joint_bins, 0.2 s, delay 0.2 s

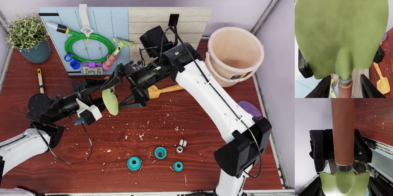R joints 33 111 113 -66 -61 60, 276 52 292, -33 83 -45, -38 -55 -74, 70. L joints -19 86 31 68 51 46, 312 66 265, 35 -93 15, -48 -31 -82, 50. Camera -7 -7 861, 44 -6 -90, -2 -100 5

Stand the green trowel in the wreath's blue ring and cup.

128 128 128 128 128 128 86 128 129 128 130 129 128 82
